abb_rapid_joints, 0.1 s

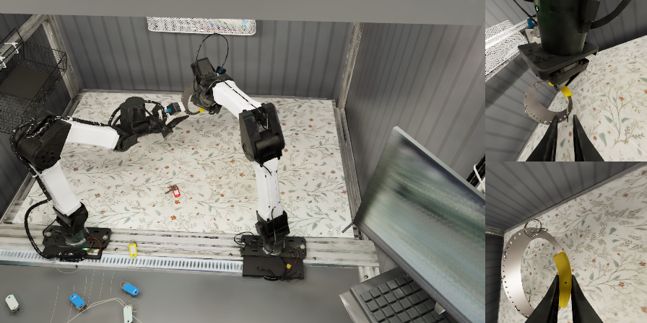R joints 32 105 95 -39 9 46, 435 -59 210, 63 22 -74, -15 -91 -40, 18. L joints -34 90 46 35 15 39, 370 9 212, 65 -74 -17, -67 -46 -59, 22. Camera -612 -248 1045, 68 4 -73, 6 -100 0
T_ROB_R: MoveAbsJ [32.0,105.0,95.2,-38.8,9.3,45.9], vmax, fine, tool0;
T_ROB_R: g_MoveTo 17.8;
T_ROB_L: MoveAbsJ [-34.1,89.9,45.7,34.7,14.6,38.9], vmax, fine, tool0;
T_ROB_L: g_MoveTo 21.5;

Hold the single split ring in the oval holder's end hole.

T_ROB_R: g_MoveTo 0.0;
T_ROB_L: MoveAbsJ [-34.1,90.1,45.4,35.5,14.6,38.8], vmax, fine, tool0;
T_ROB_L: g_MoveTo 22.5;
